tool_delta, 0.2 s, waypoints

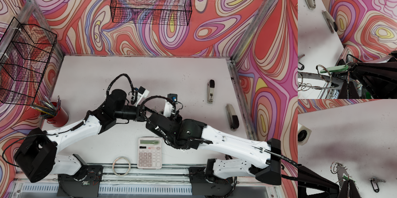R 69 695 333, -13 61 78, 98 20 1, 2. L 37 712 331, 97 23 1, 22 -90 -37, 2. Camera 932, 1 87 50, 100 -1 0

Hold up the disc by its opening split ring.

R500498499500500500498 L502502500499501501498
